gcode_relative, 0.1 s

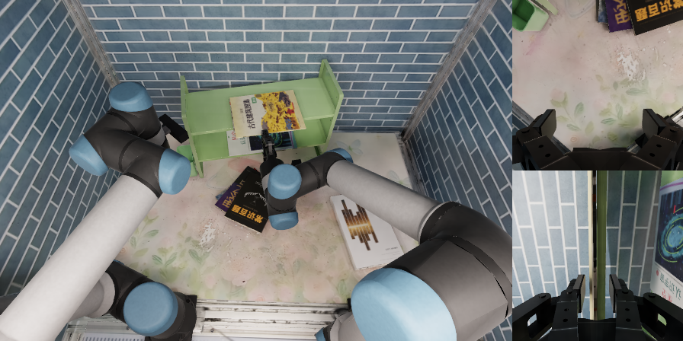R 490 25 278, 98 18 -1, -1 0 -100, 25. L 328 302 304, -3 0 -100, -68 -74 2, 85. Camera -113 29 1000, 55 3 -83, 2 -100 -2

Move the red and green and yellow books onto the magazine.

T1 G91 G1 X2.0 Y0.6 Z0.1
